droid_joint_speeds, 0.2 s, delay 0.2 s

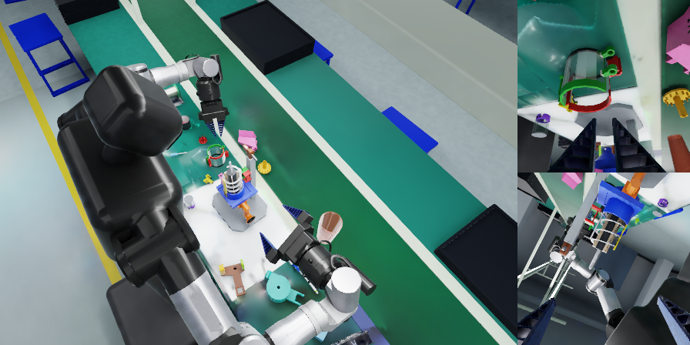R joints -11 -64 1 -87 -137 91 -32, 285 -224 326, 1 94 -34, -87 -16 -47, 103. L joints -43 53 -27 -55 90 90 22, 372 295 124, -14 -44 -89, 94 -33 2, 18. Camera 26 -536 1228, 29 45 -84, 83 -55 0

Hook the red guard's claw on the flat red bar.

[0.00, 0.00, 0.00, 0.00, 0.00, 0.00, 0.00, 0.00, 0.05, -0.07, 0.00, 0.02, 0.00, -0.09, 0.04, 0.82]
